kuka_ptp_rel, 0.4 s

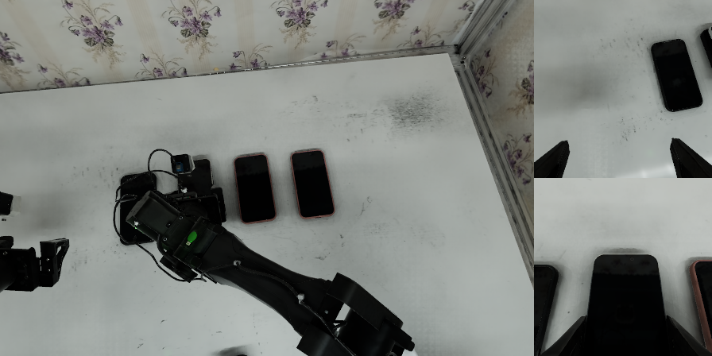R joints 50 145 117 -28 34 39, 448 98 36, 74 0 -68, 1 -100 1, 71. L joints 15 83 58 -32 14 21, 357 354 133, 58 -11 -81, -18 -98 0, 92. Camera 174 -15 761, 37 -5 -93, -13 -99 0

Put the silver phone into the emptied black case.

R: PTP_REL {A1 0.00, A2 -0.08, A3 -0.29, A4 0.26, A5 -0.04, A6 -0.01}
R: GRIP(56.2)
L: GRIP(92.6)
